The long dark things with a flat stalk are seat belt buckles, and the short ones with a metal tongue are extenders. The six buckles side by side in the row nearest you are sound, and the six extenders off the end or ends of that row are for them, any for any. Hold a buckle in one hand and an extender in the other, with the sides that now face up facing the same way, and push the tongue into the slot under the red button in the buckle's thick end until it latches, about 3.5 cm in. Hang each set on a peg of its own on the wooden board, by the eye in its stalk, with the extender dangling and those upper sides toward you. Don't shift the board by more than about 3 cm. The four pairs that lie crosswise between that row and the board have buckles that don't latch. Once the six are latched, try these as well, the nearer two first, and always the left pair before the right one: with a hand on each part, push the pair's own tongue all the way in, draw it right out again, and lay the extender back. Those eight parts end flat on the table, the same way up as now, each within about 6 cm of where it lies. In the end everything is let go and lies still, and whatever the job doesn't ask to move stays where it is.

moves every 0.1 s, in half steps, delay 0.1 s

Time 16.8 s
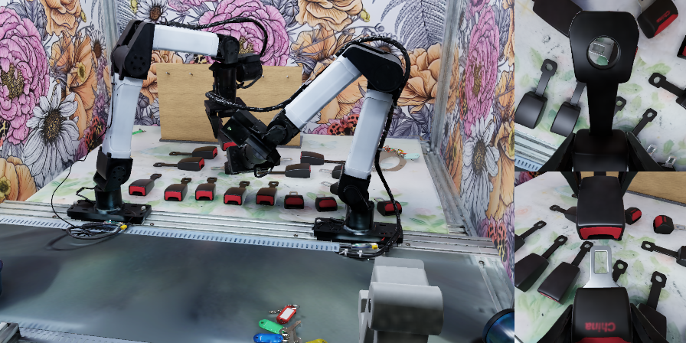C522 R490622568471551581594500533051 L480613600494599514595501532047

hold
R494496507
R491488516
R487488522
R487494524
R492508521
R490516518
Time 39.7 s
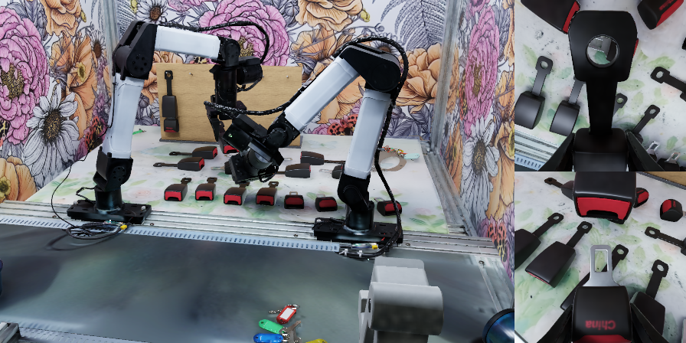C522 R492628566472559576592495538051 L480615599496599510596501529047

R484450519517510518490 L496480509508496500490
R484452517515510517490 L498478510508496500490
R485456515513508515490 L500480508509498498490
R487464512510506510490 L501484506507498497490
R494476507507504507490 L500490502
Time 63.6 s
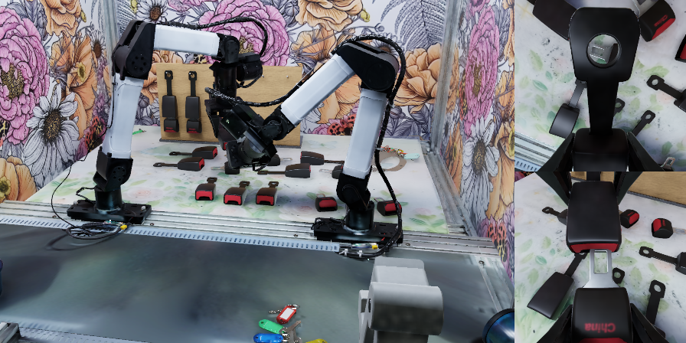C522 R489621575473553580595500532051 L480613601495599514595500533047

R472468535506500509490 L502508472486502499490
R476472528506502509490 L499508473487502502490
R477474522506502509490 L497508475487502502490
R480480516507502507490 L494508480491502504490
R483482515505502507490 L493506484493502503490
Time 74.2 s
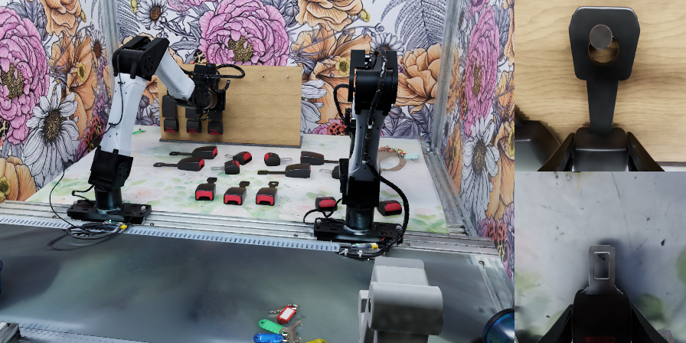C522 R568645572503596529600500492051 L468610679513526596599503485047

R503500517 L500496500504502499514
R500500510 L500496500502502498513
R499500506 L498506498
R499500504 L499516496493500503500
L501518494493502503500
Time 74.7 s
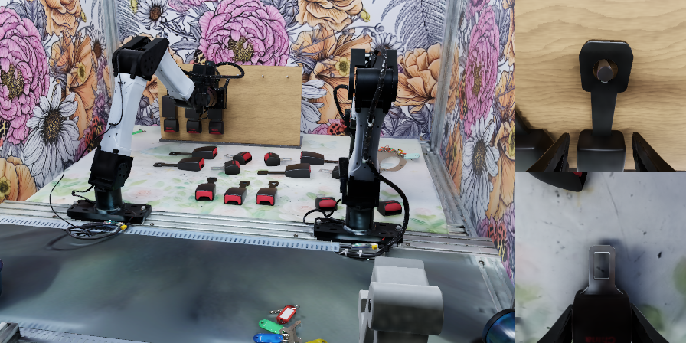C522 R568645575503594533600500491051 L468608680514521597599502486059

L501516494493502503500
L501514494493502503500
R500500502500500500518 L497512467487500503500
R500500502500500500518 L492510441481500502500
R500500500500500500516 L489506394467500503500
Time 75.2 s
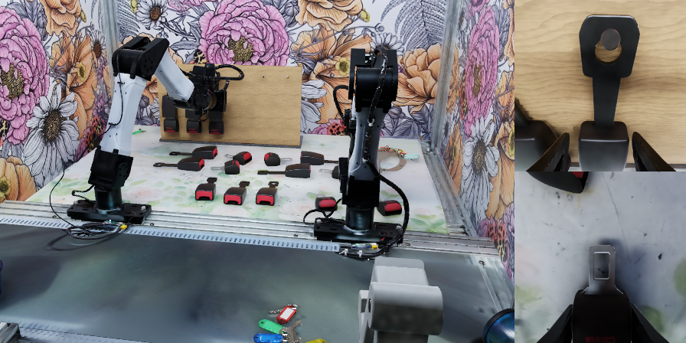C522 R568645576503594533600499491059 L467611678513526596599504485059

L487488365459498500500
R500498500510500500500 L497496344447496501500
R500498498521500498500 L500524339434494503500
R501498496537500497500 L495562338420492510500
R502494500552500496500 L489586334411492514500
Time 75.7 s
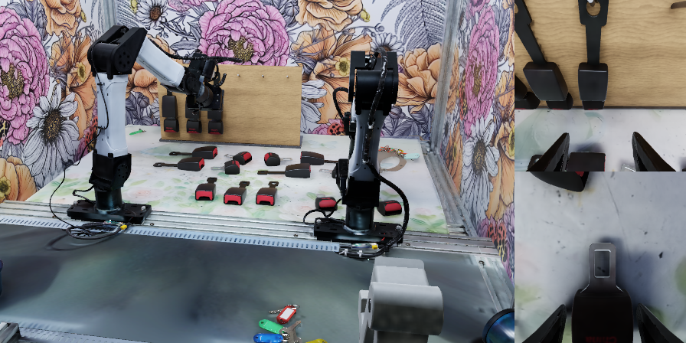C522 R568646574504593538600499491067 L467609653515550585599500483059

R502490509552500496500 L488578332411490514500
R502490513546498497500 L490562329414490513500
R501490515529498498500 L491552325414490511500
R502492513518498500500 L490550322414492511500
R502492513510498500500 L488550320412490512500
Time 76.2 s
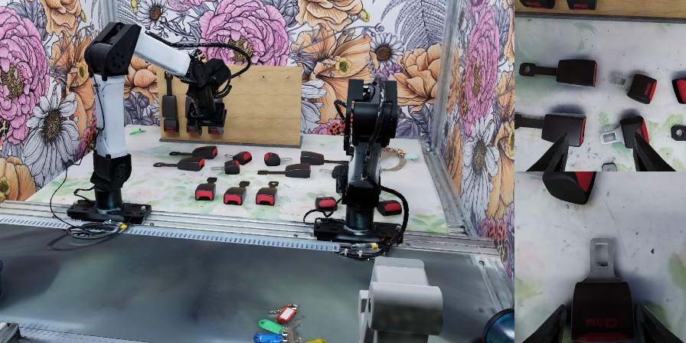C522 R568646573507580560599499490067 L468621625508586550599499485059

R502492511508498500500 L488552318411492514500
R500494508506496499500 L490554318411492516500
R500494508506496499500 L491560316409492518500
R499496504 L488550338419492516500
R499496504 L488538361429492516500
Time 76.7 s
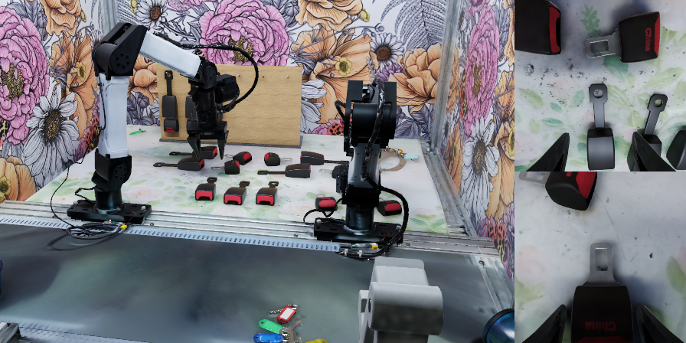C522 R568645574507578562600499490067 L469630596504600505599496487059

L483524403450492514500
L478514430464494515500
L475508452477494514500
L475506462483496515500
L475506464485496515500
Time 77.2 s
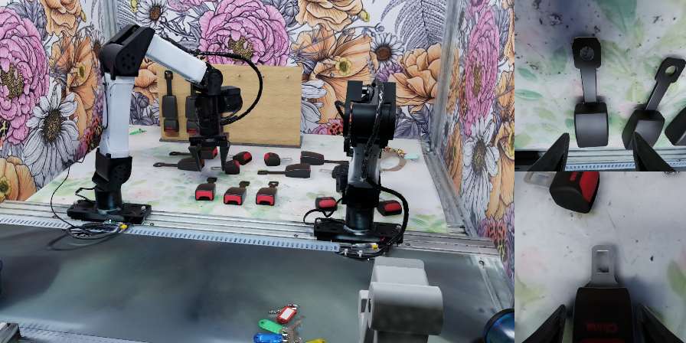C522 R568645574506577563600499492067 L471633586504599486599494489059

L476504467485498515500
L477504471487498514500
L482504478489500512500
L486502487494500507500
L493500493
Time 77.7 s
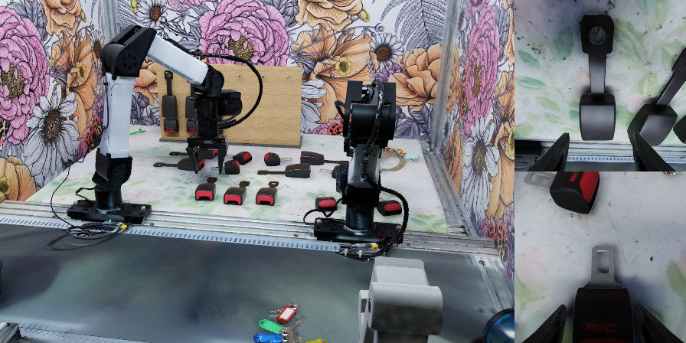C522 R568645574506577563600499492067 L468634583499598480600499491059

L496500497
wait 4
L502498502
L502498502
L502498502
L502498502
L504498503
L504518503
L503534505
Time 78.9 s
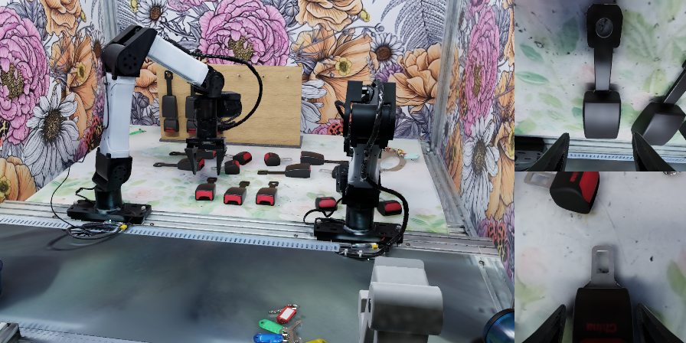C522 R568645574506577563600499492067 L467634582498598479600500491059

L503546505
L507536507
L509534508
L511530508
L507532507
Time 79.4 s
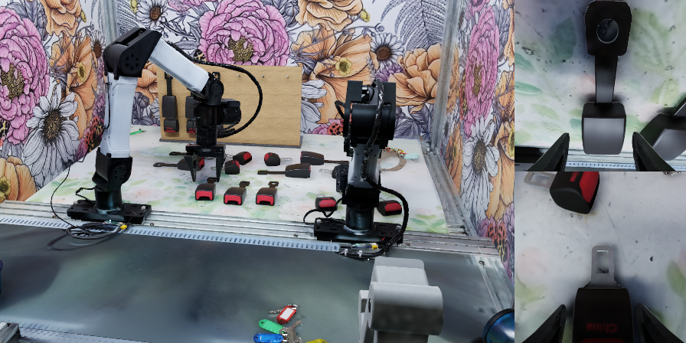C522 R568645574506577563600499492067 L467639582498598479600500491059

L507532507
L507528506
L507528506
L505528505
L503524505
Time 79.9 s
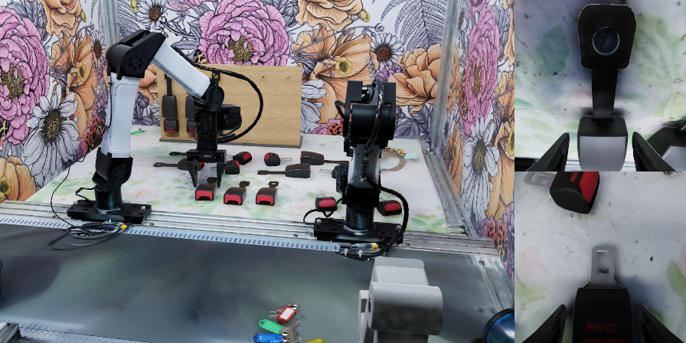C522 R568645574506577563600499492067 L467644582498598479600500491059

L503518505
L505512505
L503510505
L504510503
L502508502
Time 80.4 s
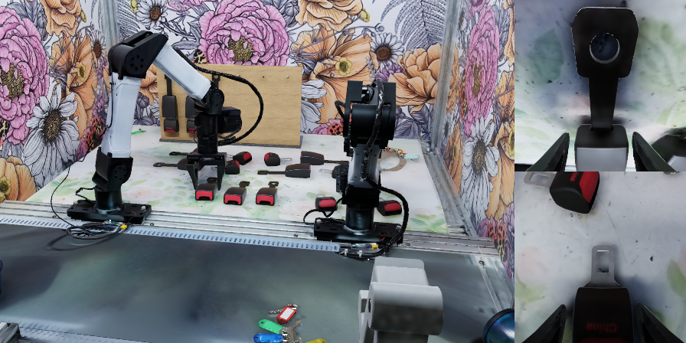C522 R568645574506577563600499492067 L468645582498598479600500491059

L502504502
hold
hold
hold
R500500500500502500460 L500500500500500500460
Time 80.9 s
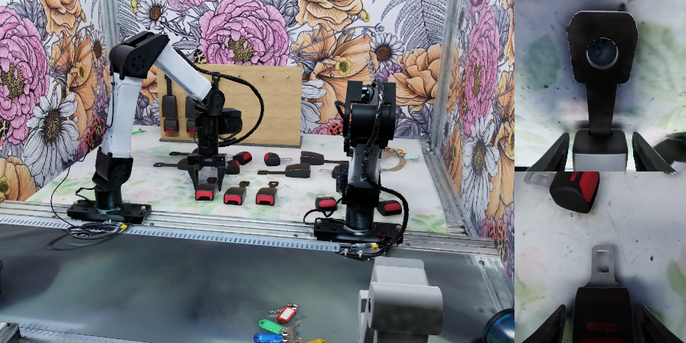C522 R568645574506577563600499492067 L468646582498598479600500491059

R500500500500502500460 L500500500500500500460
R500500500500500500460 L500500500500500500460
R500500500500500502460 L500500500500500500460
R500500500500500502460 L500500500500500500460
R500470502502498500490 L500486502504496501490
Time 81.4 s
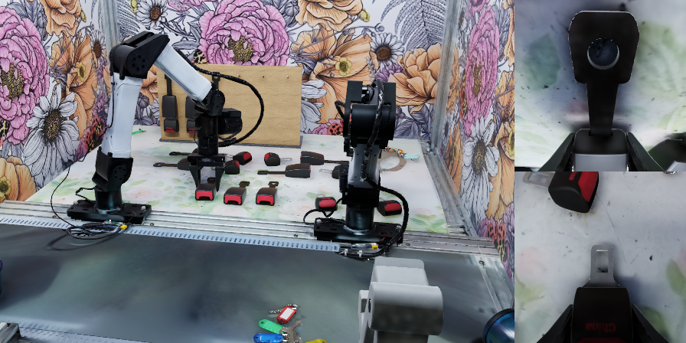C522 R568645574506578563600499491051 L468646582498598479600500491047

R498440502504496501490 L500472502506494501490
R484390501510490502490 L500448502510488502490
R469356502512484502490 L500424500514484501490
R415390485511478504490 L503402505518480500490
R368442469507472506490 L505394507521478498490
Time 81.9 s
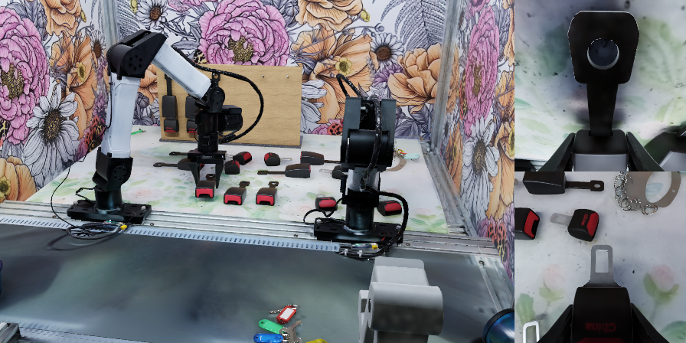C522 R566626576505571571600499494051 L468642582498598482600501495047

R340498453503476507490 L503398513520474502490
R358512455505492505490 L503406517520472504490
R379506471515508505490 L507414526520470504490
R386500487521518506490 L511418535522470504490
R378488499531518510490 L517424544524470503490
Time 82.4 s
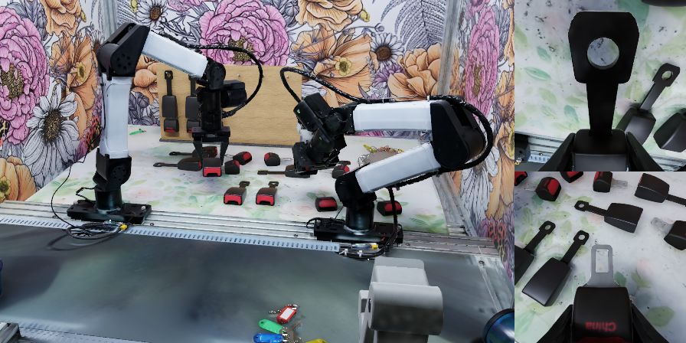C522 R530625565480570568596499529051 L472627586499600494600501508047

R362468506537516520490 L522432551524470503490
R340446524541508529490 L523444556523470507490
R328440534540502535490 L525452558521472508490
R348440546534500532490 L521456549519474506490
R372448547529498526490 L514458542518478504490
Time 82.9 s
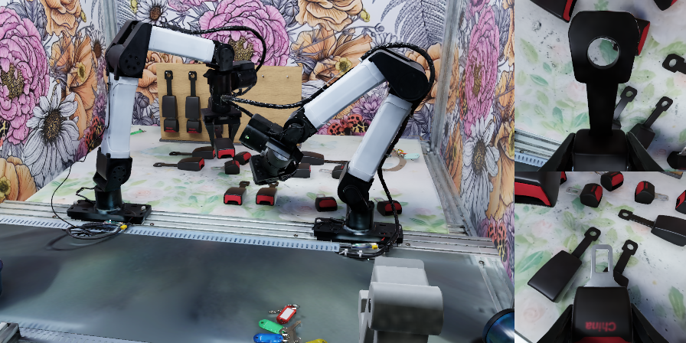C522 R503628564479563575595493532051 L479617596498600507597500524047

R415452536525498519490 L501468525513484505490
R452460525520498514490 L497476514509490504490
R478466516514500509490 L494484507507494504490
R489474514513502507490 L495484505506496501490
R492478511511504504490 L499484506506498499490
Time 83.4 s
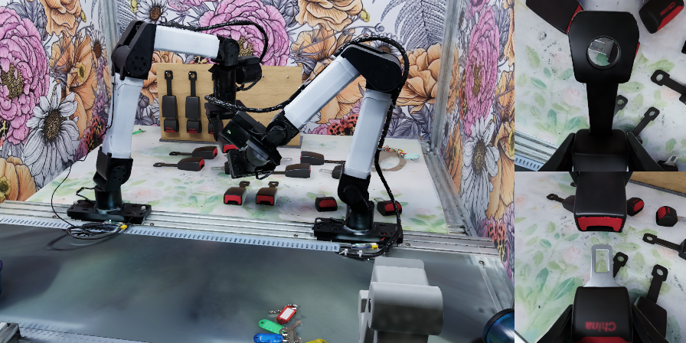C522 R491625567472555578594499535051 L480615600495599511595501531047

R494478511509504504490 L499484506506498499490
R496484507508504502490 L499484506
R496488507506502501490 L501486504
R497492504 L500488502
R498496502 L500492500
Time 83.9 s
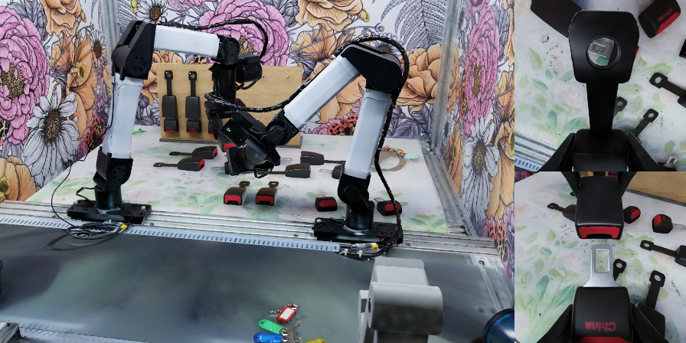C522 R490622569472551581594499533051 L480614600494599513595501532047

L500494500
L500494500
L500494500
L500494500
L500494500
L500494500
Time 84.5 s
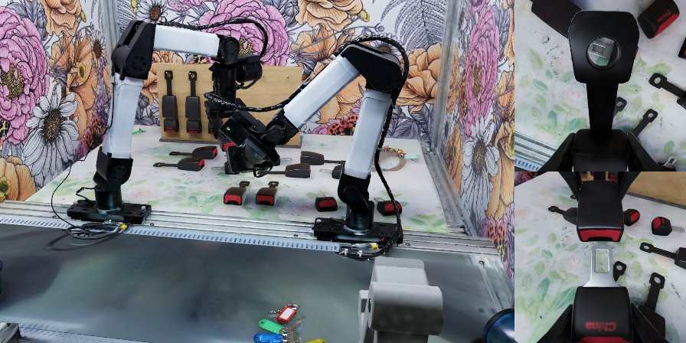C522 R490622569472551582595499533051 L480614601494599513595501532047

hold
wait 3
R494498507
R491496514498496498490
R488494520
R487496522
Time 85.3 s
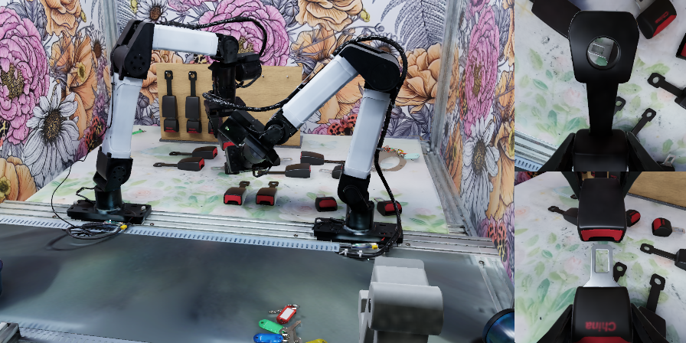C522 R489622569472551582594498533051 L480613601495599514595500532047

R484502517
R483506513497494504490
R485504515497494504490
R486500518499496506490
R486494520499496506490
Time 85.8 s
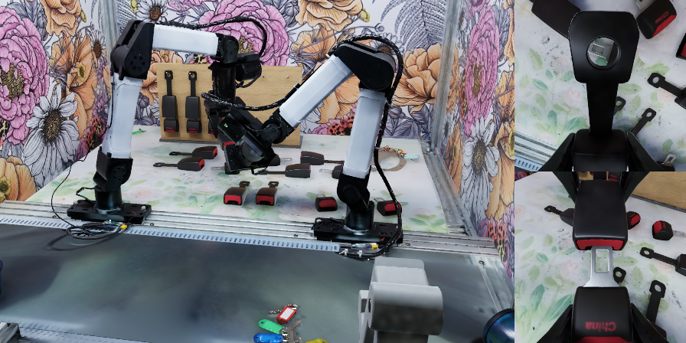C522 R489622573473551582594496533051 L480613601495599514595500532047

R484490519497496504490
R481478525500498508490 L505506485490502498490
R480468529504500511490 L508510473486502499490
R483472523504500511490 L506510473486502499490
R484474517504500511490 L503510476488502500490
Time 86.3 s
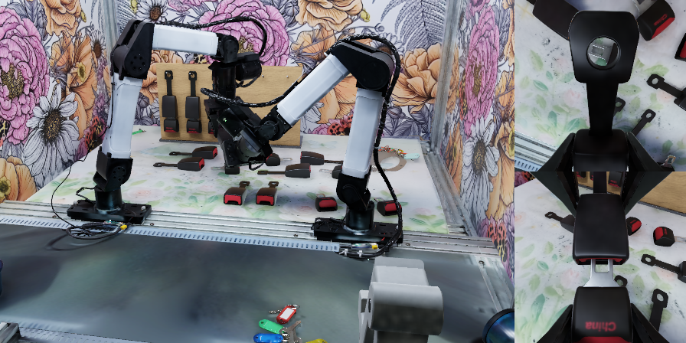C522 R487620577473551582594498533051 L480612601495599514595500532047

R487482512504498509490 L502510480489502502490
R488482510504500509490 L502510482491502502490
R488482510504500509490 L499510484491502502490
R490482510502500511490 L501510484491502502490
R490482510502500511490 L501510484491502502490
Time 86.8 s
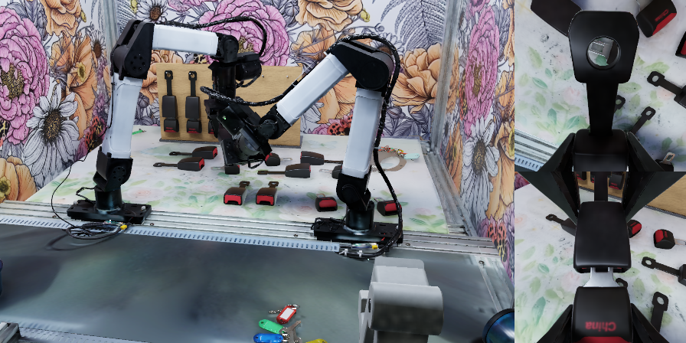C522 R487620578472550582594498533051 L480612600496599513595500532047

R490484508502500509490 L501510484491502502490
R493488505503500507490 L501508486494502501490
R493488505503500507490 L501508486494502501490
R495488505503500507490 L502508488494502501490
R495488505503500507490 L502508488494502501490
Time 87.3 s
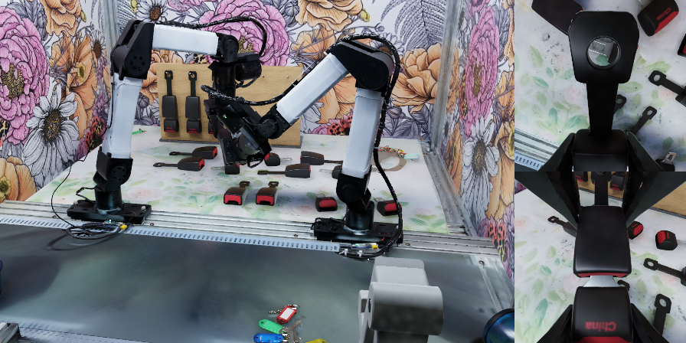C522 R486619578471550582594499534051 L480612600495599512595501532047

R495488505503502505490 L502508488494502501490
R497488504 L504508489494502499490
R497488504 L504508489494502499490
R497488504 L504508489494502499490
R497488505 L504508489
R497488504 L504508489
R497488504 L504508491
R497488504 L504508491
R497488504 L504508491
R500496502502500502490 L503504496498500500490
R500502500498498500490 L501502504502500500490
R502508498497498495490 L500500512504498501490
R503514496495496493490 L498498518508498500490
R503514496495496493517 L498498518508498500490
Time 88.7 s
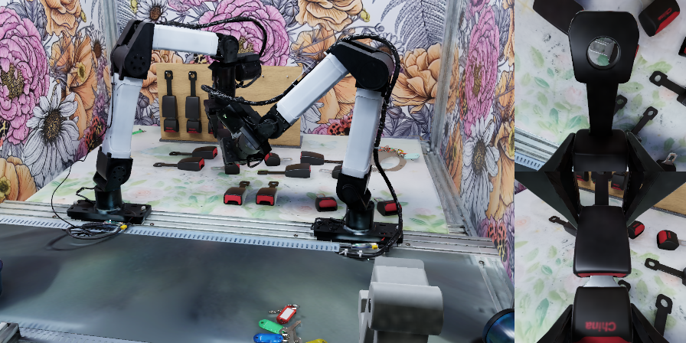C522 R486619578471550581594500534051 L479613600495599512595501532047

R503514496495498493517 L498498518508498500490
R503512496495498493516 L499496516508498500490
R513534484491496484500 L491492533516496503490
R525556477487494475500 L487488544520494504490
R526560475487494475500 L487488544520494504490
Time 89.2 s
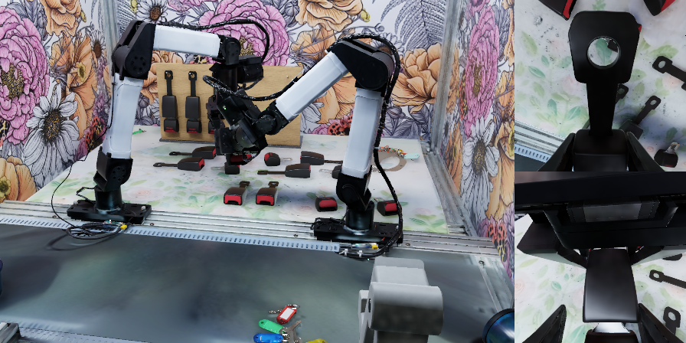C522 R483613581468544584594507533067 L481614595497600506596501529047

R534558456483494474500 L482474568528500504490
R542556437479496473500 L476460587534506505490
R566548418473500474500 L475440621548522504490
R586534407470506479500 L478428647560534504490
R620540425464512478500 L479422663572542507490
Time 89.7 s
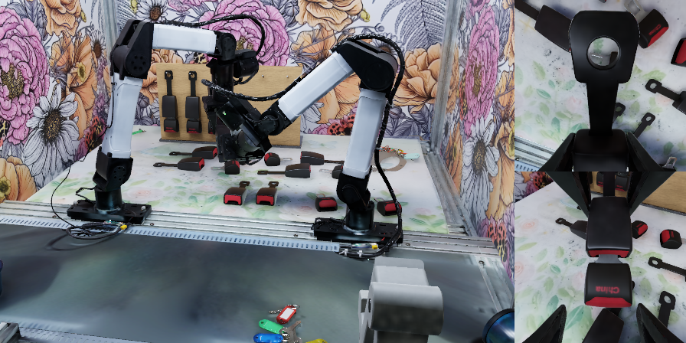C522 R485616574468551580594504535067 L478611607495598518596500527047

R645554442459516473500 L483412672580548506490
R658570457455516470500 L490400678585550505490
R659574461453516468500 L492394678587552506490
R658576459451512470500 L509402667578544506490
R652574456449510469500 L525410654571536504490
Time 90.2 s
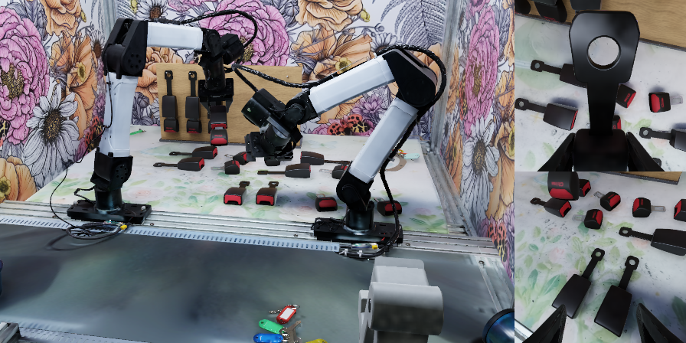C522 R506617568476565572597508525067 L473604634503586550600498498047

R651574451447508471500 L548424632557524501490
R646574446445504470500 L565442622543514499490
R641580441443500470500 L561456602535506497490
R636584436442496472500 L548462583530502494490
R610580433446492477500 L530462563528498493490
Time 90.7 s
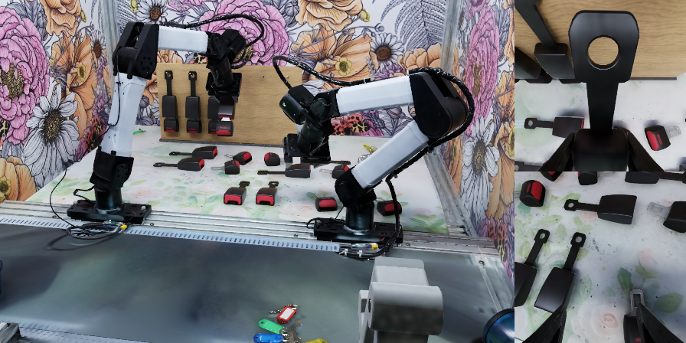C522 R532623568490579560599506509067 L481603652510577563598502482047

R585572432449488481500 L523456556526496491490
R545556438458482487500 L517450548526496491490
R520544443467482491500 L514446544526494491490
R505536446473484494500 L510444539526494491490
R504534450475488495500 L510442539526494491490
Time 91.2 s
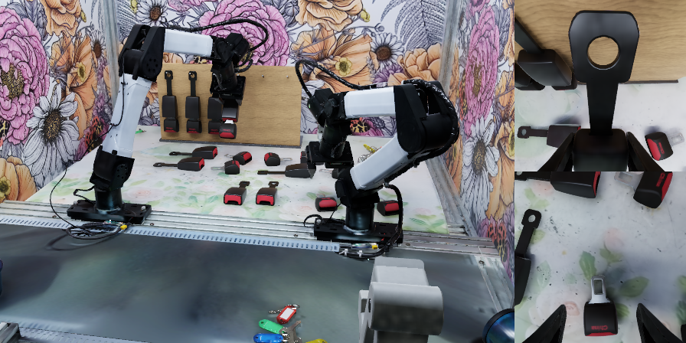C522 R545628566495587550600502506067 L483605655510577563598503481047

R506532452476492495500 L508444538524494491490
R507532455477494493500 L508444538524494491490
R508528459479496494500 L509448535522494492490
R508518469485498495500 L507462528518496493490
R506512479489500496500 L503478517511498496490
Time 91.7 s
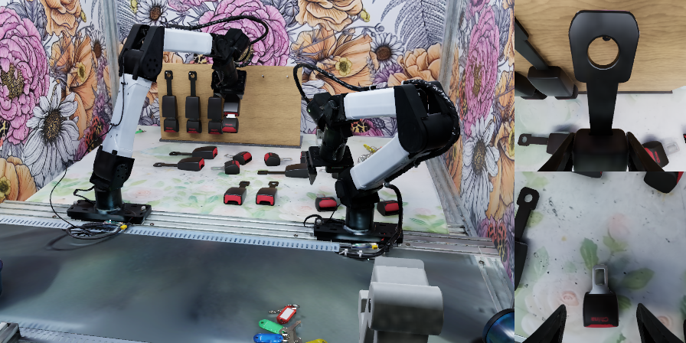C522 R545631562494590544599501511067 L484600658511572569598502482047

R505508487492500498500 L502492509507500497490
R504504493
hold
L499506496
L497508495
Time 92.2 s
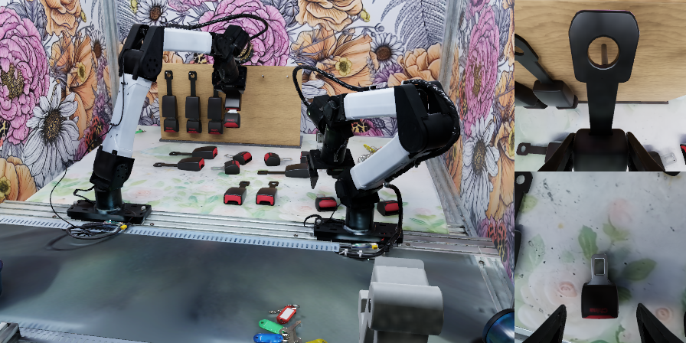C522 R545633560495592539599500512067 L485597661512568573599501483047

L497508495
L499504496
hold
hold
hold
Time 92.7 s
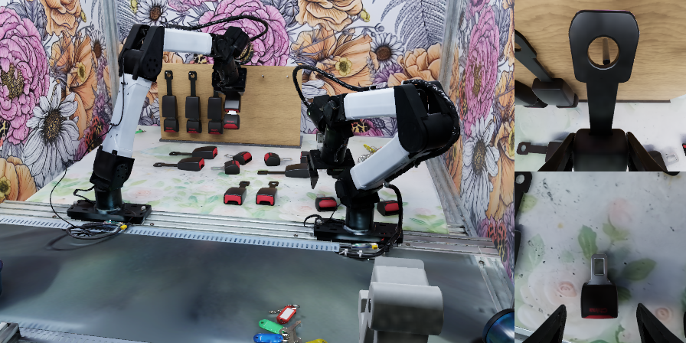C522 R545633560495592539599500512067 L484599660511568572599501483047

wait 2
R498516500 L502500500
R499532496 L503502505
R499528496 L503502505
R496524499 L505510505498500502490
R493520505506500501500 L505516505
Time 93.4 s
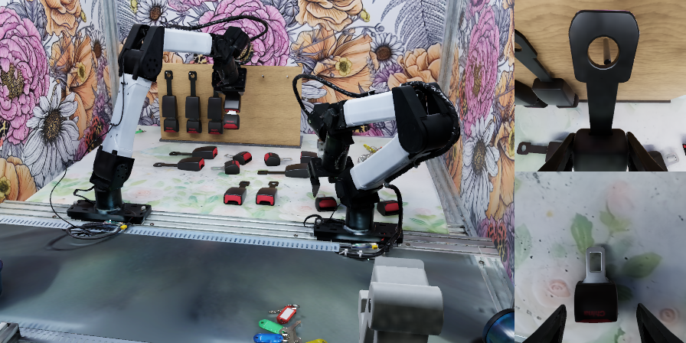C522 R546637558496593537599499512067 L484599660511568572599501483047

R493524503 L507520506496500501490
R495514505 L507520506
R494510507506504501500 L507524506
R496508507506504501500 L507524506495500503490
R497514504504504499500 L507524506
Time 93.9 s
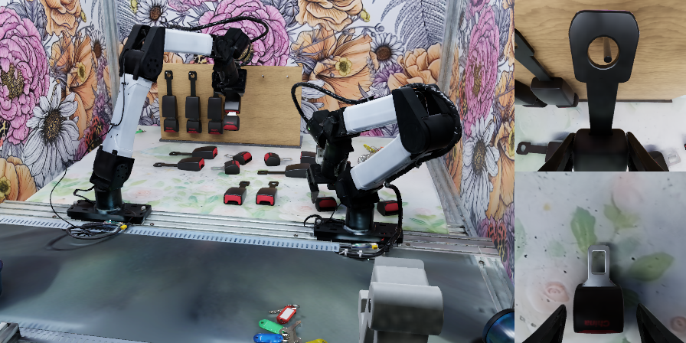C522 R546642557495593537599500513067 L484600661511569572599502483047

R499514504 L507524506
R499514504504502499500 L507524506495500503490
R499512506506504499500 L507522506
R499506506506504499500 L507520506
R498500508506504499500 L507516506
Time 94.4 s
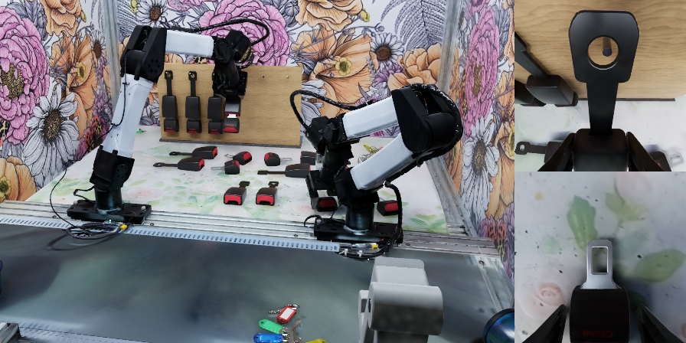C522 R545645557495593537599500513067 L484602661510570571599503483047

R500496510504504499500 L505510503
R500496508 L505510503
R501496506 L505506503
R501496506 L505502503
R501496506
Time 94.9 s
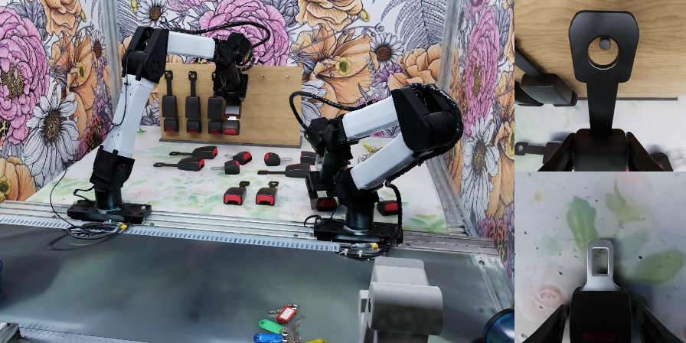C522 R545646557496592538599500512067 L485604661510571570599503483047

R499496506
R499496504
R500496502
R500496502
R498496502
